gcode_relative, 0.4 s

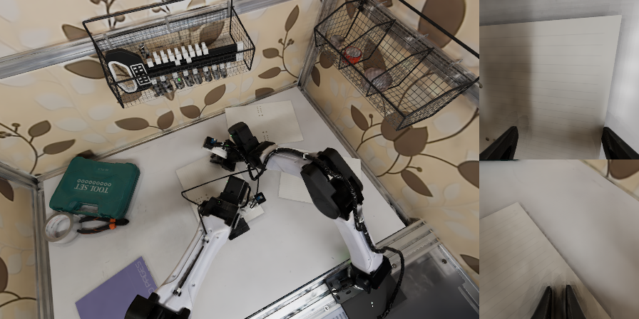R 548 -59 16, 46 64 -62, 82 -58 2, 13. L 323 -33 31, 15 -14 -98, -99 -5 -14, 84. Camera 170 16 766, 40 -19 -90, -43 -90 1

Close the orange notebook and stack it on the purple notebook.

T1 G91 G1 X0.1 Y-0.2 Z0.1 A0.2 B0.1 C-0.2 S11.6
T2 G91 G1 X18.3 Y0.4 Z51.9 A0.1 B-6.8 C0.1 S69.8
